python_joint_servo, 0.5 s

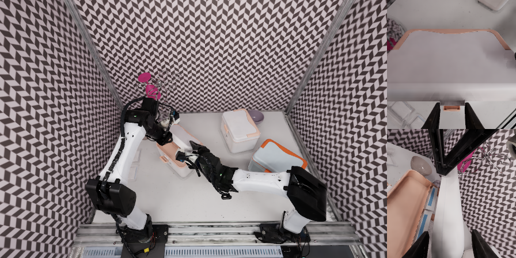R joints 62 99 60 25 30 -43, 310 101 221, 83 51 -21, 48 -46 75, 49. L joints -10 92 99 -75 15 32, 343 198 252, 30 -32 -90, -71 -70 1, 30. Camera -109 62 878, 63 2 -78, 0 -100 -3
right.servo_j([1.085, 1.727, 1.048, 0.442, 0.518, -0.757])
right.gripper.move(0.049)
left.servo_j([-0.174, 1.611, 1.734, -1.310, 0.265, 0.567])
left.gripper.move(0.030)

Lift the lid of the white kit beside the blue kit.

right.servo_j([1.080, 1.730, 1.048, 0.443, 0.514, -0.762])
right.gripper.move(0.018)
left.servo_j([-0.173, 1.618, 1.742, -1.326, 0.261, 0.566])
left.gripper.move(0.048)
